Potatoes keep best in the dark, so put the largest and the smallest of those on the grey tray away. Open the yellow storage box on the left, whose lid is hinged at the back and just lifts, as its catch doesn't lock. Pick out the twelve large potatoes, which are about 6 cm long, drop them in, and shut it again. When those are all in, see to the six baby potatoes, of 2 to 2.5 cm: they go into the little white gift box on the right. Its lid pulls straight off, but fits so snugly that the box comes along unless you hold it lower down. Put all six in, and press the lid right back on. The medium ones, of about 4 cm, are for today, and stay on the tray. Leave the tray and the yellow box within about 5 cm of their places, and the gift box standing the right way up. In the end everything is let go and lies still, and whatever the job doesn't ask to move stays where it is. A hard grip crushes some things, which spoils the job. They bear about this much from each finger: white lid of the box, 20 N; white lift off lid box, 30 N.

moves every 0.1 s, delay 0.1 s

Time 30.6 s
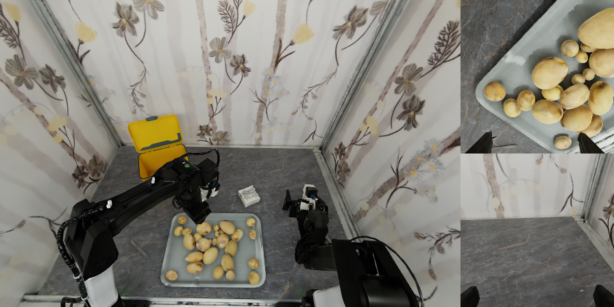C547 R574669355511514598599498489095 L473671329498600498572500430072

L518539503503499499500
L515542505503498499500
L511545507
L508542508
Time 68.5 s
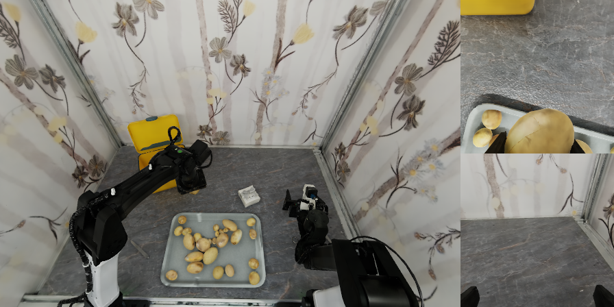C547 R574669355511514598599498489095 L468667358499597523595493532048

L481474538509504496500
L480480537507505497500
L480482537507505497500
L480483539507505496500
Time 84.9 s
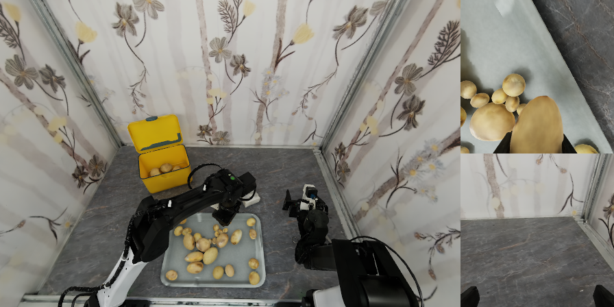C547 R574669355511514598599498489095 L498684334493600499552505585037

L475454532512503493500
L476459531512504493500
L475462531512505493500
L476462532513505493500
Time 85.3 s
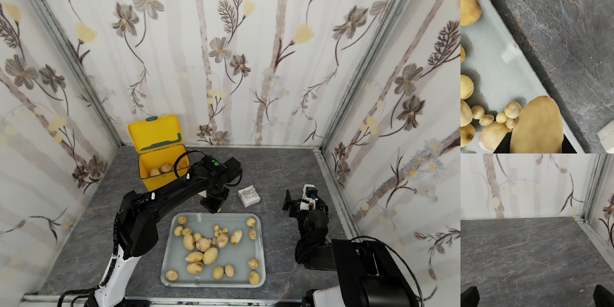C547 R574669355511514598599498489095 L488678343493600503551501586037

L477461534515505492500
L478461536515505492500
L478460536516505492500
L478460538516505492500
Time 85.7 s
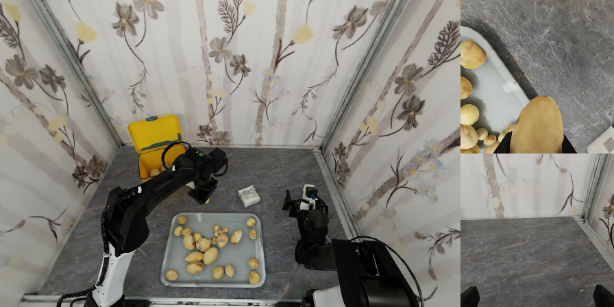C547 R574669355511514598599498489095 L477675351493600506552498586037

L478459538517505493500
L478458537517505493500
L478457538517505493500
L478455539518505493500
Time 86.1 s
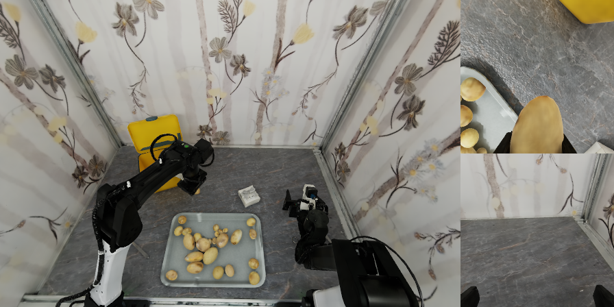C547 R574669355511514598599498489095 L467673359494599510552495585037

L479452541519505493500
L479452542520505493500
L479454542520505493500
L478457542519505494500
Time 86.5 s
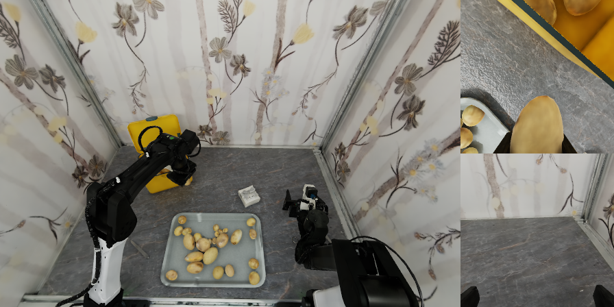C547 R574669355511514598599498489095 L455668369496599516552489585037

L478460542519505494500
L479463543519505494500
L479470543517505494500
L479473544517506495500
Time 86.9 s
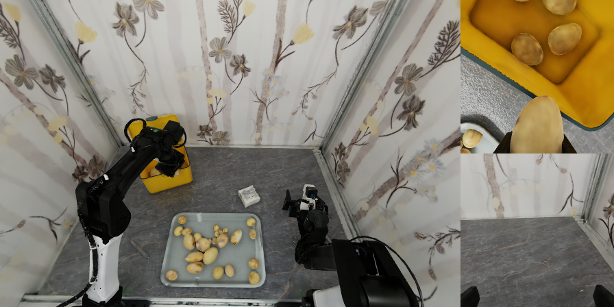C547 R574669355511514598599498489095 L445664376497598522552483584037

L479476546517506495500
L479478545517506496500
L480482545517506496500
L481486544518506496500
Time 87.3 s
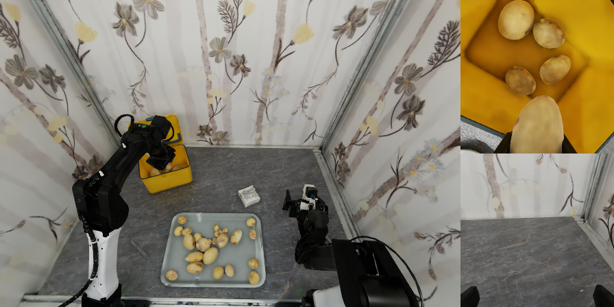C547 R574669355511514598599498489095 L435665385498597526552479583037

L491484536517505496500
L497489533517505496500
L501495528516505496500
L502498527516505497500
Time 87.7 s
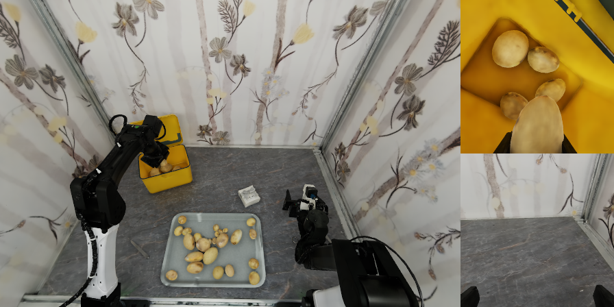C547 R574669355511514598599498489095 L428671391500596529552475582037

L503488527517505497500
L503478529519504497500
L504474528519503496500
L505474524518503497500
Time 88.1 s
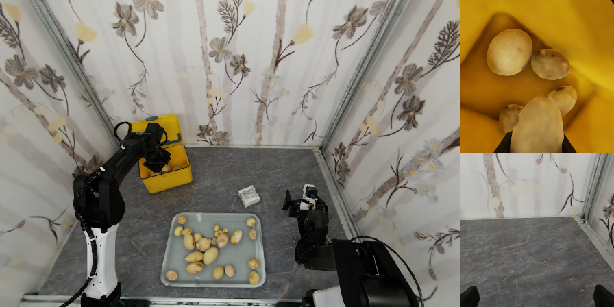C547 R574669355511514598599498489095 L428678392500596529553475581037

L505473522518503497500
L505471521517503497500
L506471518516503497500
L506474516514503497500
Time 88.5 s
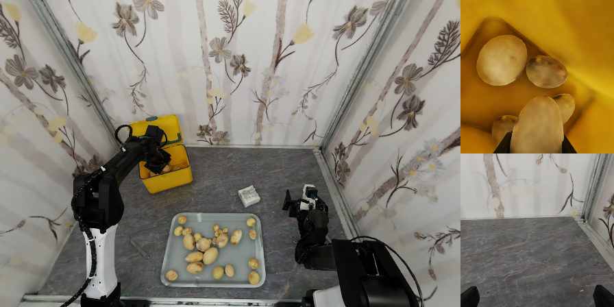C547 R574669355511514598599498489095 L427680394501594534553471580037

L506473514513503497500
L507472513512504498514
L507472511511504498512
L507470512511504498507
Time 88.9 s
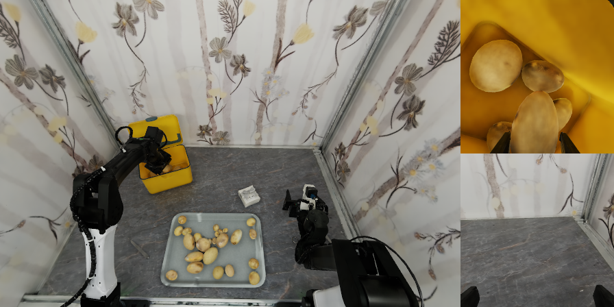C547 R574669355511514598599498489095 L427681395501593536553469579045

L507470511511503498500
L507469511511503497500
L506470511511503497500
L505473511510502498500
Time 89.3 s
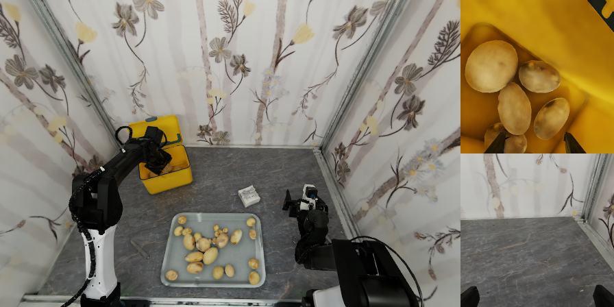C547 R574669355511514598599498489095 L428678396503592539554466577049

L504482509507501499500
L502495505503501500500
L500502503
L499503501
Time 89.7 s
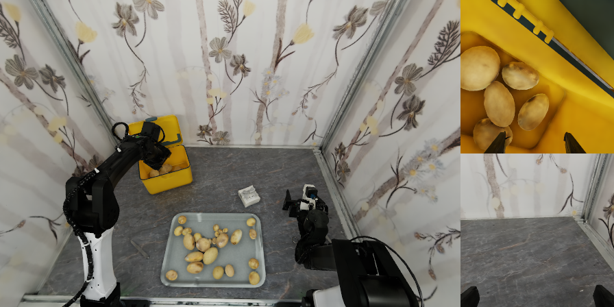C547 R574669355511514598599498489095 L429673398504589545554460574049

L500503501
L500503501
L500503501
L499503501
L499503501
L500503501
L500503501
L500503501
L500503501
L500503500
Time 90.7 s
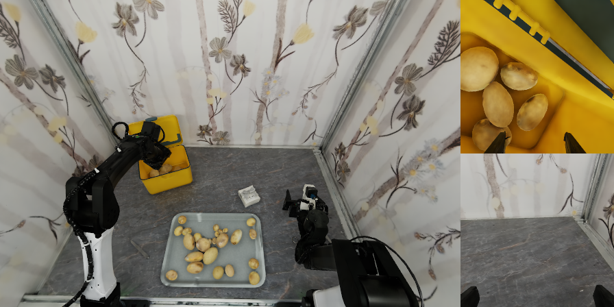C547 R574669355511514598599498489095 L429673398504589545554460574049

L499503499
L499502499
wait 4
L501490497499504501500
L503479496498509502500
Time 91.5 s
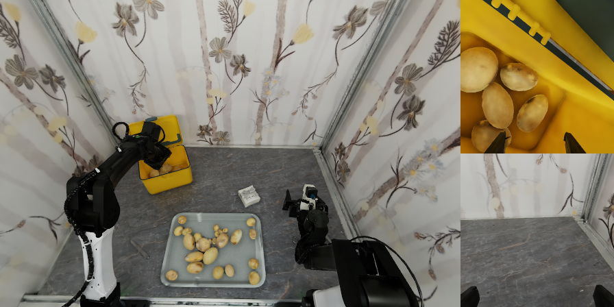C547 R574669355511514598599498489095 L429673398504590544555461574049

L512469489498515504509
L520466480497520505509
L528478468495522505505
L534482461495524505500
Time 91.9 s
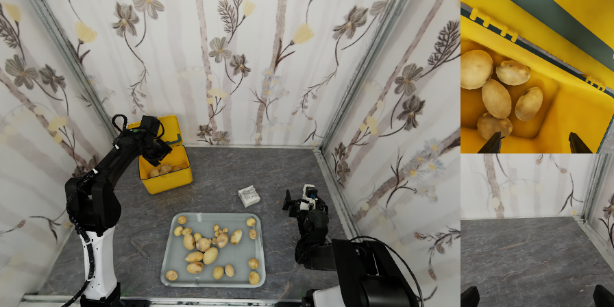C547 R574669355511514598599498489095 L432667396506591541567465565057

L536482459497524505500
L535482458498523505500
L533484460499522504500
L533487461499522504500
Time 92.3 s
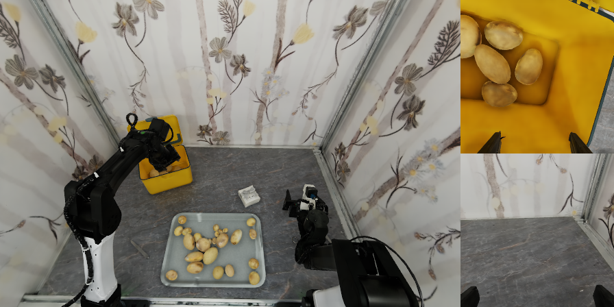C547 R574669355511514598599498489095 L444665385510593535583472549057

L532490462499522504500
L532490462499522504500
L532490462499521504500
L531490462499521504500
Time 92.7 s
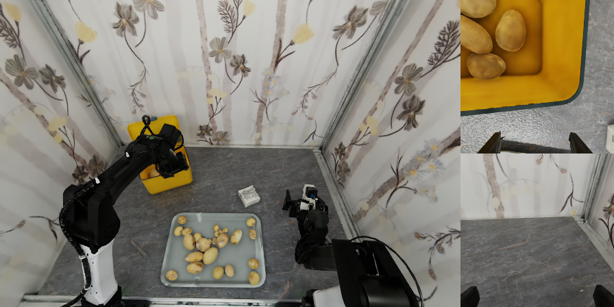C547 R574669355511514598599498489095 L453665375513594530592477532057

L531491461499521504500
L530493461498521505500
L528494461498521505500
L527494461498521505500
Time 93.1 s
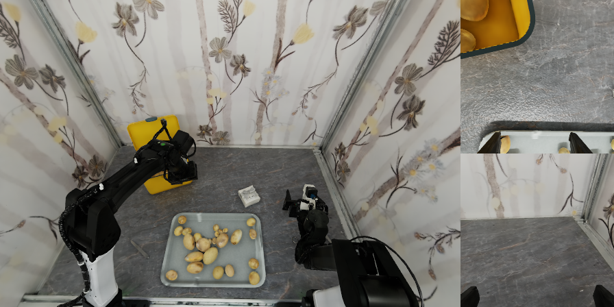C547 R574669355511514598599498489095 L465666365514596525598482511057

L526494461498520505500
L526493461499520505500
L526493461499520505500
L524493461499520506500
